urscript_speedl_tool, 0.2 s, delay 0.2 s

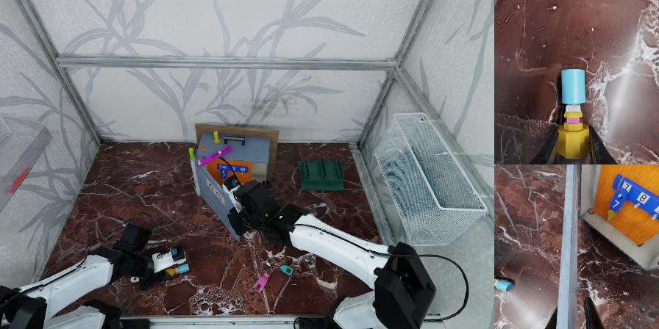R -20 716 433, -45 70 56, 78 0 62, 14. L -228 884 313, 44 88 17, 32 2 -95, 27. Camera 902, 1 76 65, 100 -2 0

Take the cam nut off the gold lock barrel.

speedl(in_tool([-0.002, -0.042, -0.002, -0.03, 0.00, 0.02]), a=5) # right
rq_move(172) # right
speedl(in_tool([-0.025, 0.038, -0.108, -0.15, -0.21, 0.37]), a=5) # left
rq_move(255) # left
